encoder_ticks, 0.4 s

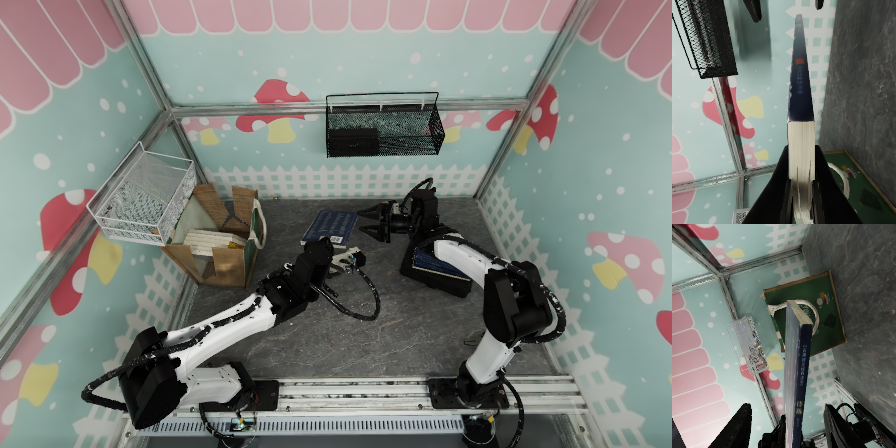R joints 17 100 71 10 -54 89, 409 -33 253, 28 94 -21, -31 -12 -94, 50. L joints -50 72 51 0 -35 71, 325 72 264, 93 -20 -31, -33 -6 -94, 9. Camera -129 47 890, 64 0 -77, -1 -100 0
2245,3189,2850,2167,1436,3061,50,1477,2867,2631,2046,1647,2856,9

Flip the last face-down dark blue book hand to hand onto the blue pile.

2204,3069,2679,2227,1449,2680,56,1591,2981,2913,1633,1883,2903,0
